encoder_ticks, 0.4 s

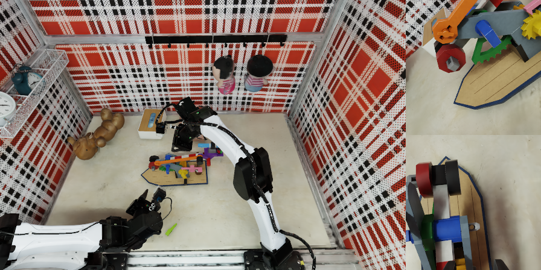R joints 35 127 123 -62 -25 -47, 391 48 180, 8 56 -83, 100 -7 5, 29. L joints -73 61 21 -8 -61 -7, 206 130 131, 93 -6 -36, -27 -78 -57, 32. Camera -133 -64 879, 64 0 -77, -1 -100 -1
2447,3491,3453,1341,1767,1510,29,1216,2745,2281,1960,1349,1969,32

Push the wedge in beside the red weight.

2447,3491,3453,1341,1767,1510,29,1170,2680,2317,1763,1407,1882,31
